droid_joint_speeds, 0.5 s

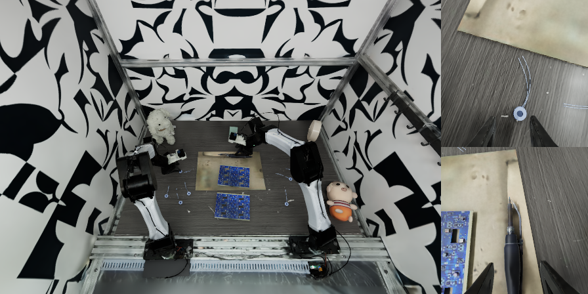R joints 23 136 111 -41 -33 -52, 470 -15 61, 11 62 -78, 99 -14 2, 51. L joints 16 115 75 -44 35 87, 385 308 40, 19 -54 -82, -96 -29 -3, 35. Camera -131 93 900, 60 -2 -80, -3 -100 0

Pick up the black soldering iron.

[0.00, 0.01, -0.02, 0.03, 0.00, 0.01, 0.44, 0.00, 0.00, -0.02, 0.02, 0.01, 0.01, 0.63]
